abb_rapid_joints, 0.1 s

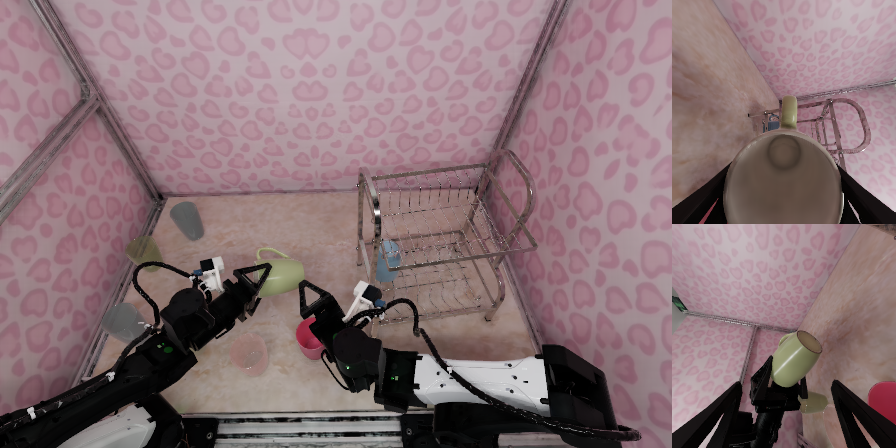R joints 75 61 30 24 45 81, 204 -21 249, 87 49 -9, 4 -25 -97, 90. L joints -37 53 21 24 2 -76, 270 92 218, 77 -62 -14, -4 -27 96, 82. Camera -132 -77 875, 64 1 -76, -1 -100 -2
T_ROB_R: MoveAbsJ [74.8,61.4,30.2,24.3,45.3,81.1], vmax, fine, tool0;
T_ROB_R: g_MoveTo 90.3;
T_ROB_L: MoveAbsJ [-36.9,52.7,21.5,24.1,1.9,-75.7], vmax, fine, tool0;
T_ROB_L: g_MoveTo 81.8;

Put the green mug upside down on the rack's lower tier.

T_ROB_R: MoveAbsJ [75.2,66.8,33.3,29.5,46.2,86.1], vmax, fine, tool0;
T_ROB_R: g_MoveTo 91.1;
T_ROB_L: MoveAbsJ [-37.2,50.5,20.1,32.8,0.8,-79.0], vmax, fine, tool0;
T_ROB_L: g_MoveTo 41.3;
